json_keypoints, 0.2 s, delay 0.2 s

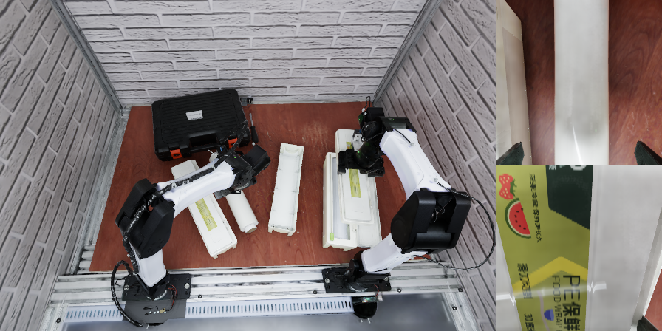R 303 -322 146, 5 -1 -100, -14 -99 0, 88. L 303 78 96, 38 16 -91, 39 -92 0, 87. Camera -98 44 878, 51 -3 -86, -4 -100 1
{"right": {"points": [296.2, -320.6, 265.8, 310.3, -268.6, 145.8, 295.2, -375.1, 146.1]}, "left": {"points": [257.2, 58.0, 205.6, 323.9, 28.2, 96.3, 281.7, 126.8, 96.3]}}

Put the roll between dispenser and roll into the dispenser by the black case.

{"right": {"points": [296.3, -320.6, 265.8, 307.4, -288.8, 145.8, 298.0, -355.0, 146.0]}, "left": {"points": [263.9, 57.0, 162.1, 328.1, 27.7, 51.4, 287.8, 126.2, 53.2]}}
